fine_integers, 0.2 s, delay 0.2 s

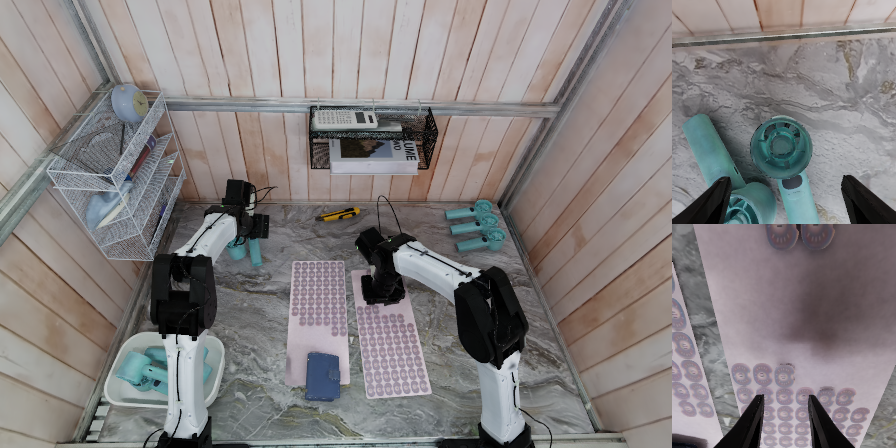R 351 -97 44, 2 2 -100, 5 -100 -2, 37. L 579 269 82, 57 1 -82, -4 -100 -4, 80. Camera -93 48 896, 64 -3 -76, -2 -100 3
35110,-9687,4385,-31211,-854,-362,3713,57902,26938,8183,-29718,831,-9199,8023

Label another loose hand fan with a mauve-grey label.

34903,-9590,3945,-31308,-846,-403,3616,58424,27141,7662,-29705,730,-9195,8016
